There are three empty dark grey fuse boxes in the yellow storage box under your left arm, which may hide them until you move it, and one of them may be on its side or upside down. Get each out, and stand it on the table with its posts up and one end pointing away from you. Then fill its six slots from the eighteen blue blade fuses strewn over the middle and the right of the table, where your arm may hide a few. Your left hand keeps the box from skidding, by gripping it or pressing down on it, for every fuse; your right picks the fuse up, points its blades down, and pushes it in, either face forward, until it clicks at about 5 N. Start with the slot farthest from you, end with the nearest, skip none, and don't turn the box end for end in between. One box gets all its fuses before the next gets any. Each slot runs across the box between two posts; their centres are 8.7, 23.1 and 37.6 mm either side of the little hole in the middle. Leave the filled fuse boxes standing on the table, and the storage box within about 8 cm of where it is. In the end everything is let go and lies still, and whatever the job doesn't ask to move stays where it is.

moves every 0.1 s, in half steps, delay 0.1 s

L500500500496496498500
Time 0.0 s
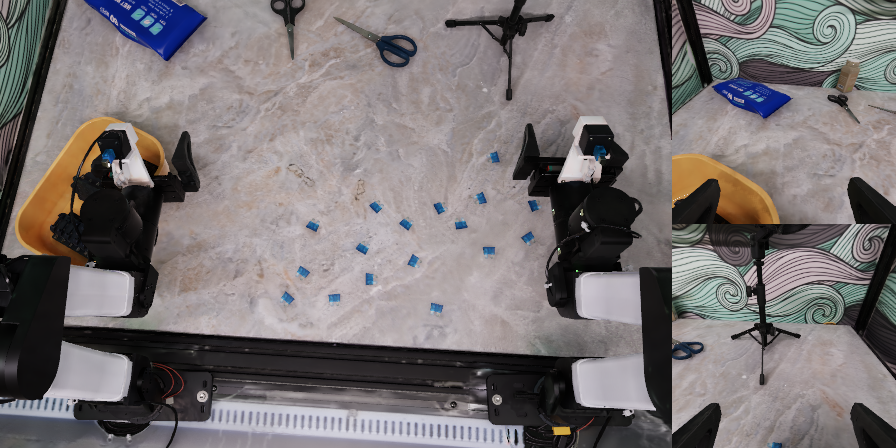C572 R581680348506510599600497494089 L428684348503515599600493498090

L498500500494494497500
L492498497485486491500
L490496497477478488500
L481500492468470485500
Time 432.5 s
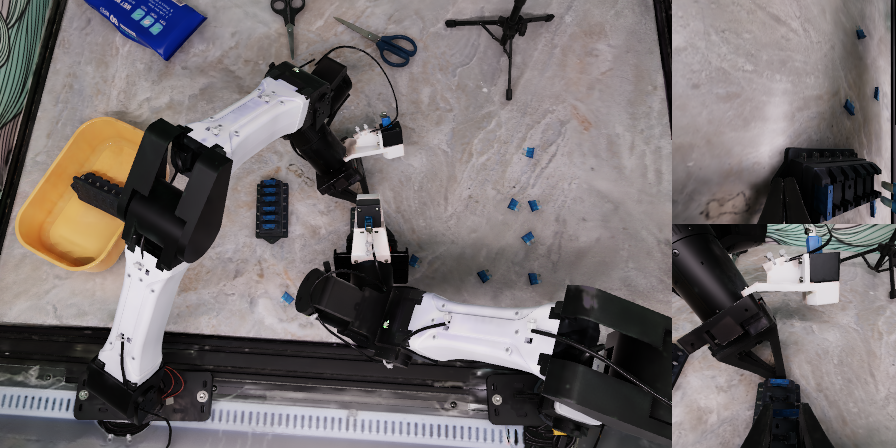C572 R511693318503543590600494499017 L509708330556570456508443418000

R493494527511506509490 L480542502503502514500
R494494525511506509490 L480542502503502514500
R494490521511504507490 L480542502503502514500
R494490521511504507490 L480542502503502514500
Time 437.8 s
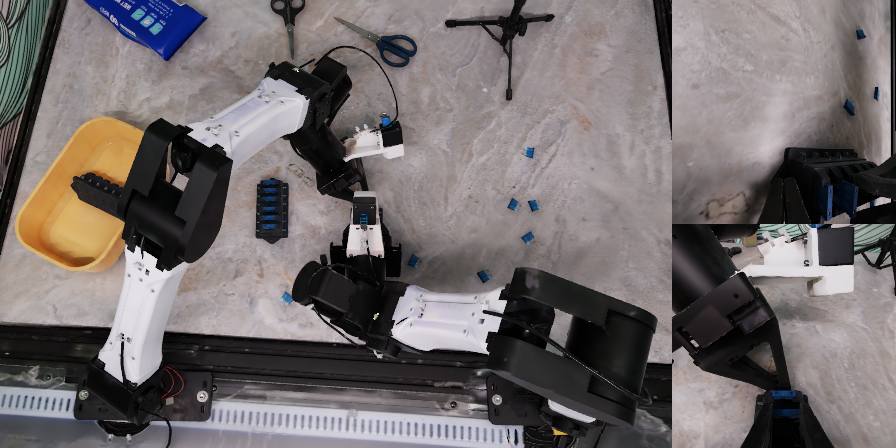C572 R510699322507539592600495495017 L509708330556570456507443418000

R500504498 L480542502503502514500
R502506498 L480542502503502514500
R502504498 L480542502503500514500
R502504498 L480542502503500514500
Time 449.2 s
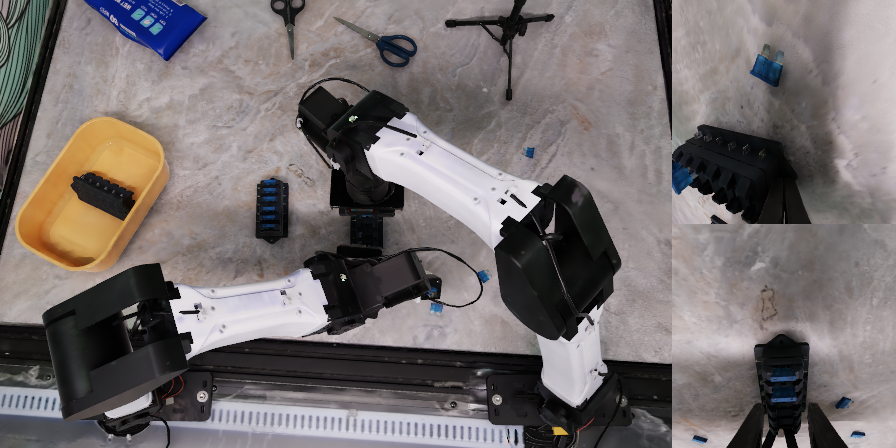C572 R510697322505600500600495495029 L508708304514588545492547412000

L474536478487502515500
L469538475485502516500
L469540475485504516500
L469540475485504516500
L467540475486502517500
L469540475486502517500
L467540475486502517500
L467540475485502516500
L467540475487502515500
L469540475487502515500
L469540475487502515500
R500500498498500500481 L467540475485502516500
R500502498498500500481 L468540477485502516500
R498504498498500500487 L467540475485502516500
R498504496 L467540475485502516500
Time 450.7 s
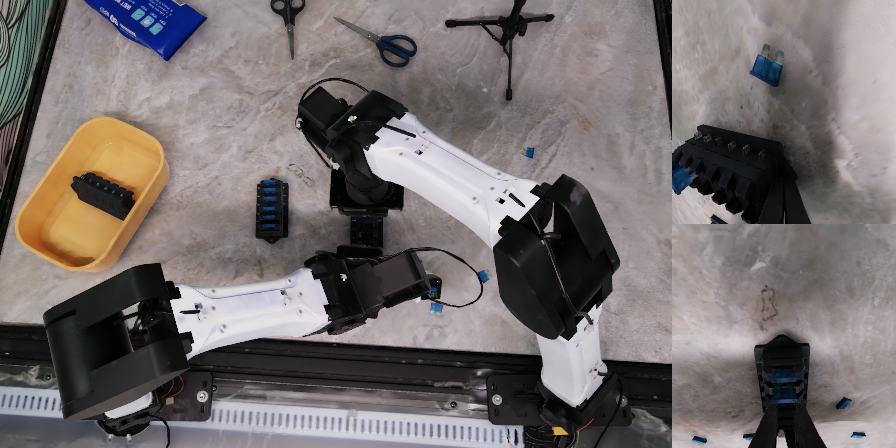C572 R510698322505600499600495495009 L508708304514588545492547412000

R500506496 L467540475485502516500
R500506498498500500500 L467540475485502516500
R500508498 L467540475487502515500
R500510496496498498500 L469540475487502515500
R502518496 L467540475485502516500
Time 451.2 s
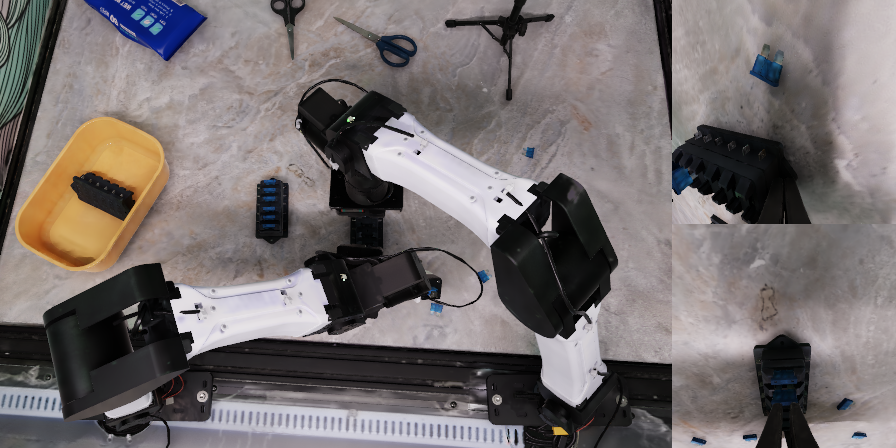C572 R510698322505600498600495495004 L508708304514588545492547412000

R505522493494500497500 L467540475485502516500
R511542487491500491500 L469540475487502515500
R518560480487500487500 L469540475485502516500
R520566478484500485500 L469540475485502516500
R525578471482498484500 L467540475485502516500
R529588469480500482500 L467540475485502516500
R531596465478500480500 L469540475485502516500
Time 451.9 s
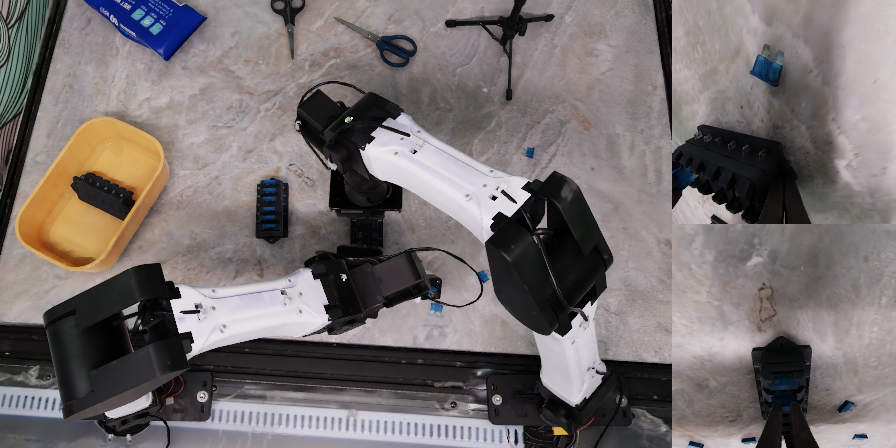C572 R510700322506600497600494495004 L508708304514588545492547412000

R534600460476500478500 L467540475485502516500
R536604460474500476500 L469540475487502515500
R536602460476500478500 L469540475485504516500
R538604458476500476500 L467540475485502516500
R540604456474500476500 L467540475485502516500
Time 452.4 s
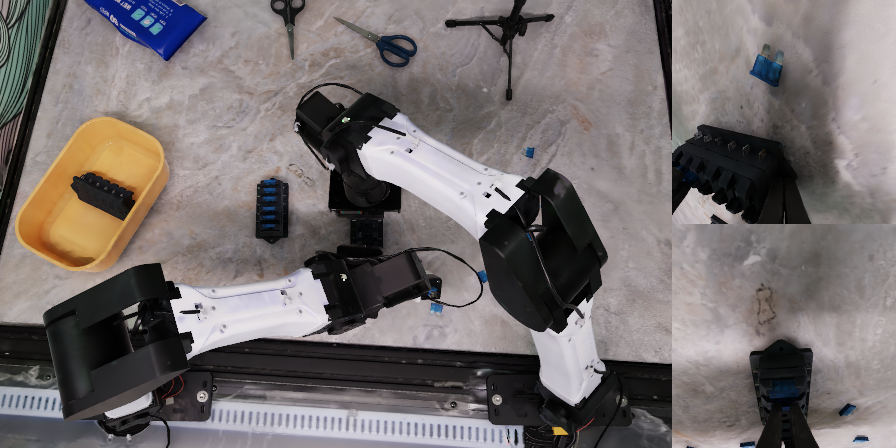C572 R510701322507600496600492495004 L508708304514588545492547412000

R542608454474500476500 L469540475485504516500
R543612451473500474500 L469540475485502516500
R543612451473500474500 L469540475487502515500
R543610451474500476500 L467540475485502516500
R543610451474500476500 L467540475485502516500
R543610451474498476500 L469540475487504515500
R543610451471500475500 L467540475485502516500
R543610451471500475500 L467540475485502516500
R543610451473500474500 L469540475485502516500
R544606453474500476500 L467540475485502516500
R538594458476500478500 L469540475485504516500
R533584465480500482500 L469540475487504515500
R526558473487500487500 L467540475485502516500
R517534484493500493500 L467540475485502516500
R509516493498500496500 L469540475485502516500
R513490493498498498500 L469540475485502516500
R517462492500496500500 L467540475485502516500
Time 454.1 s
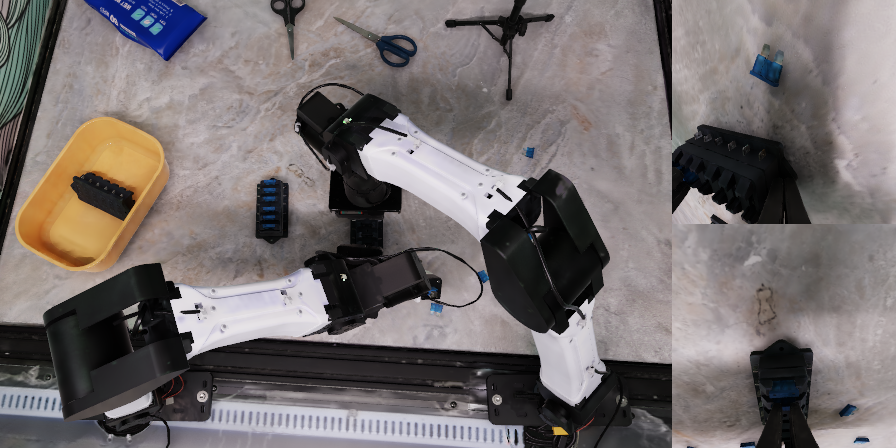C572 R510701322507600497600493495004 L508708304514588545492547412000

R517454490 L469540475487502515500
R532442481496486498500 L478518482491502509500
R544432474494476497500 L489498491496502502500
R560438478492462499500 L500478498499500494500
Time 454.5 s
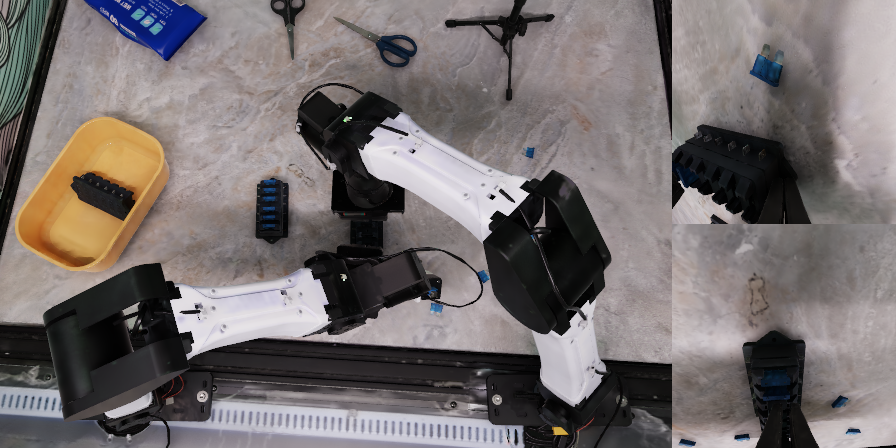C572 R512699320509599494600491498004 L508708304514588545492547412000

R573450487490454499500 L510458503503500488500
R590470495490448499507 L506452497505500485500
R600486498488446497507 L501450494504500481500
R580490496490454497505 L497462490505500485500
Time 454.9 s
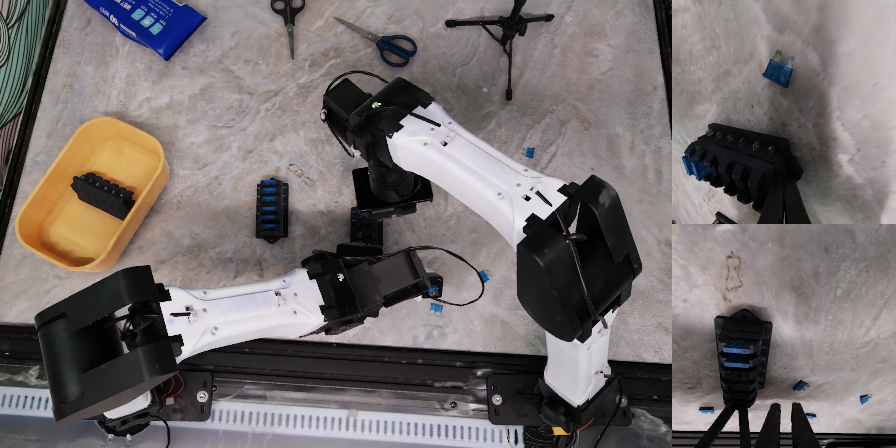C572 R522694319511599491598491517008 L509705305517587547494548413000

R579490504492454499511 L490462485505502485500
R583492508494454499511 L490456481504502483500
R585492508496456498506 L490450481504502483500
R590496517496456500510 L495448486498500482500
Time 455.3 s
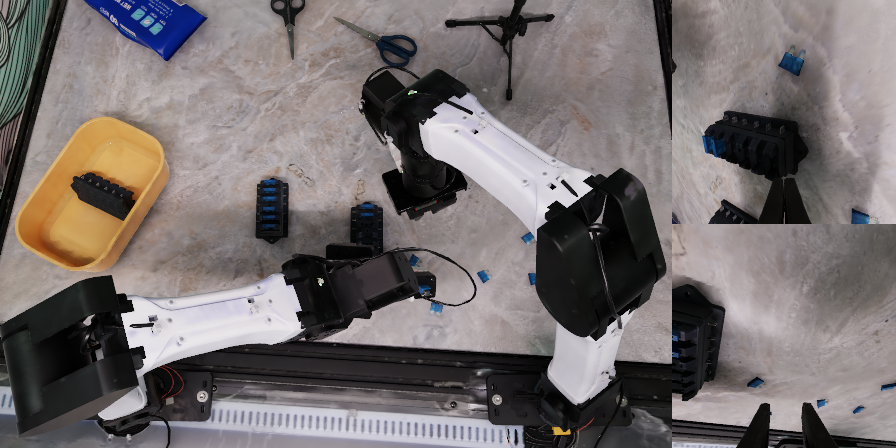C572 R533695320513598486593492536021 L507700303521585548497550413000

R588498519498454500510 L493456493492500485500
R582502520498454500506 L485468495487500489500
R584506520498452500506 L480474504475500490500
R585508524498450500505 L477476512467500489500
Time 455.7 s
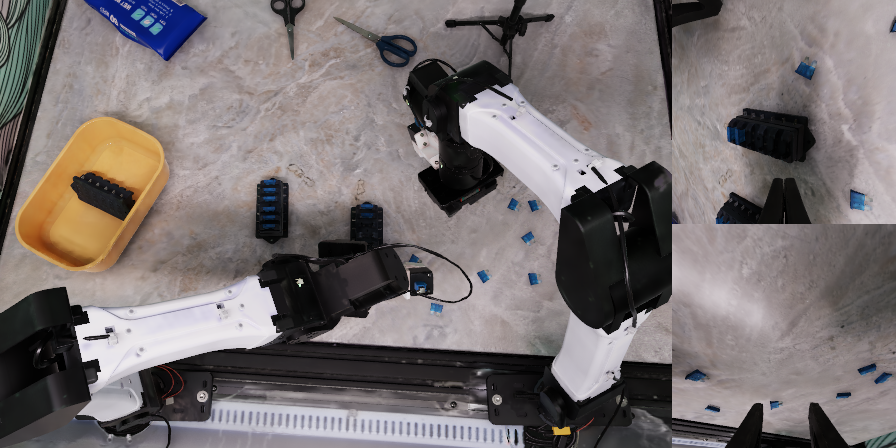C572 R547698323516597484586494551032 L506693303527584547502549413000

R576506521498454500500 L485476512467504489500
R576512521496450500500 L491474513460508484500
R576522521494444499500 L493474513454510480500
R568530515492440499500 L492478521450508479500
